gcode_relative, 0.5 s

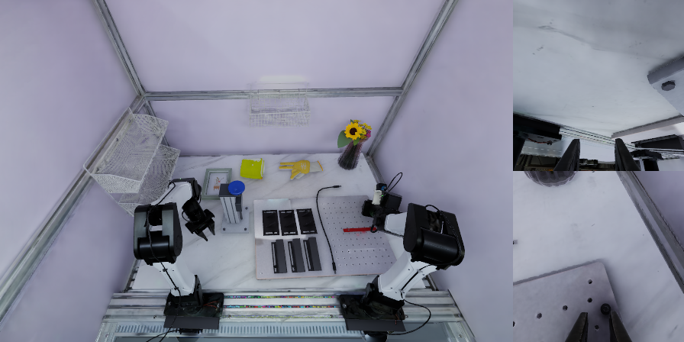R 398 -425 37, 76 -16 -63, -22 -98 -1, 16. L 227 279 80, -32 -30 -90, 70 -71 -1, 30. Camera -117 64 879, 65 3 -76, 2 -100 -3

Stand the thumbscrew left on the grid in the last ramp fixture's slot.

T1 G91 G1 X0.2 Y-0.3 Z-0.3 A0.1 B-0.2 C0.0 S15.9
